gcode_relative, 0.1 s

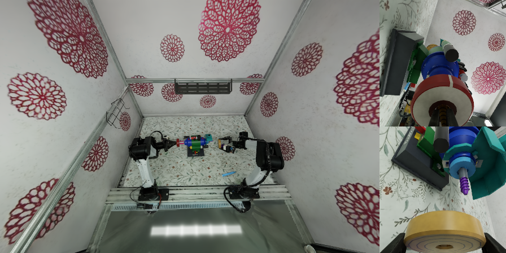R 342 -201 87, 30 89 -36, 68 6 73, 75. L 344 179 105, 17 -98 1, 34 7 94, 7. Camera -137 65 878, 65 -1 -76, -2 -100 0

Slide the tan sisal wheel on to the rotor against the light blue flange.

T1 G91 G1 X-1.1 Y8.8 Z-0.8 A0.2 B-0.9 C0.9 S34.5
T2 G91 G1 X0.0 Y0.0 Z0.0 A0.0 B0.0 C0.0 S0.0
